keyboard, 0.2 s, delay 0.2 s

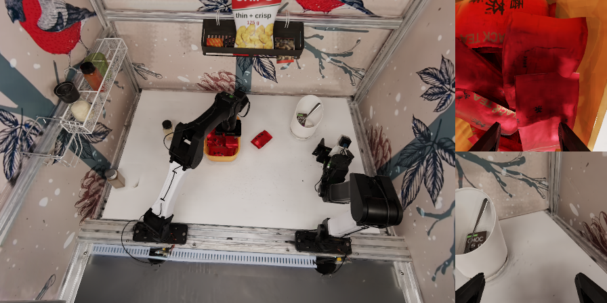R 430 841 526, 34 17 93, 93 8 -35, 85. L 2 909 616, -3 100 8, 100 4 -3, 55. Camera 974, 0 86 51, 100 0 0

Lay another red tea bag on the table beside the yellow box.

L> d7 r2 z7
